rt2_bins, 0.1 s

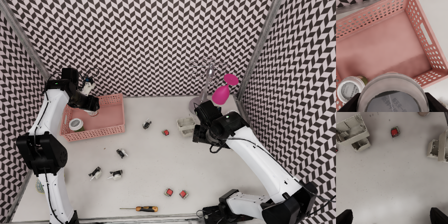R 235 -262 226, 40 -15 -90, -35 -94 0, 94. L 510 253 202, 43 -14 -89, -34 -94 -1, 70. Camera -147 -36 874, 64 -9 -76, -14 -99 0

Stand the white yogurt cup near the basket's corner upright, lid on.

0 128 128 128 128 128 128 0 106 126 126 128 128 128 77
